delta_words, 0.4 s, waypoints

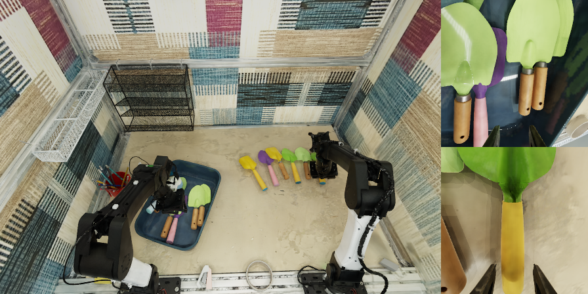R 440 847 531, 32 94 11, 94 -30 -18, 41. L -157 786 351, 33 94 -5, 94 -33 3, 32. Camera 876, -1 77 64, 100 1 0

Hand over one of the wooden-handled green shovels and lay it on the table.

R left 14 up 45 tipaway 2 ccw 1 open 1 L right 10 down 20 away 10 tipaway 2 cw 2 tipright 15 close 3
